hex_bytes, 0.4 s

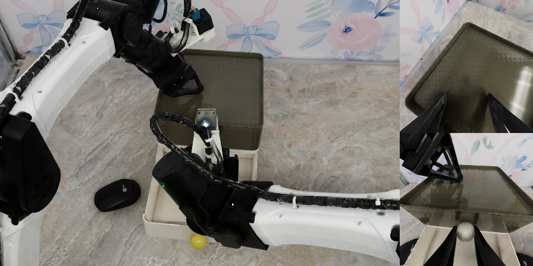R 10 600 435, 1 35 94, 100 -2 -1, 29. L -24 555 569, 58 77 27, 43 -1 -90, 70. Camera 778, -1 79 61, 100 1 0

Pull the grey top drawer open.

7577E363F800800800BFF8008008008008008003DB
